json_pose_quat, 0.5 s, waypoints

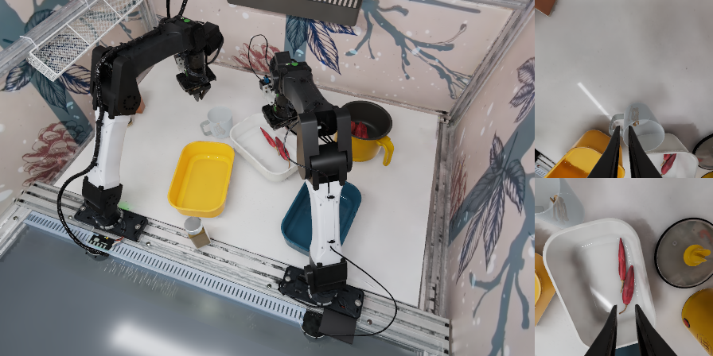R 402 -54 121, 20 19 -96, 73 -68 1, 24. L 428 222 131, 8 14 -99, 81 -59 -2, 12. Camera -252 -246 842, 53 18 -83, 33 -94 0
{"right": {"position": [0.402, -0.054, 0.121], "rotation": [0.049, -0.908, -0.396, -0.130], "gripper": 0.024}, "left": {"position": [0.428, 0.222, 0.131], "rotation": [0.047, -0.890, -0.449, -0.067], "gripper": 0.012}}

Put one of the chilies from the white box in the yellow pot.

{"right": {"position": [0.392, -0.033, 0.121], "rotation": [0.033, -0.890, -0.431, -0.142], "gripper": 0.023}, "left": {"position": [0.425, 0.221, 0.138], "rotation": [0.047, -0.893, -0.442, -0.065]}}
